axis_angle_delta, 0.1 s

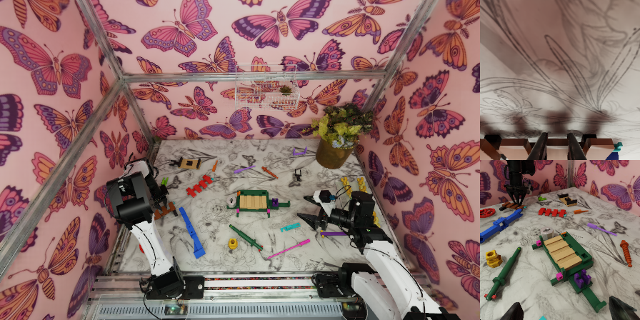R 227 -166 180, 48 83 -28, 87 -50 1, 70. L 313 420 24, -21 -14 -97, 55 -84 1, 20. Camera -120 61 885, 63 1 -78, -1 -100 -2

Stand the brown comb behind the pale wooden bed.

right position: 0.0 0.0 0.0; gripper: 6.9
left position: -0.1 -0.1 2.1; rotation: -0.19 0.90 -0.39 0.3; gripper: 0.0
